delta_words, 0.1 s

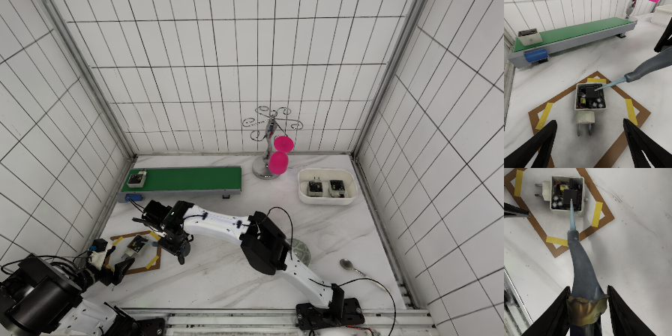R -286 774 359, -33 93 14, 39 0 92, 50. L -475 806 326, 41 48 78, 89 0 -46, 91. Camera 860, -2 74 67, 100 2 0

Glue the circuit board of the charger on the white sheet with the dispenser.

R right 18 up 34 away 7 tipaway 3 ccw 1 tipleft 7 close 20 L tipaway 0 open 1
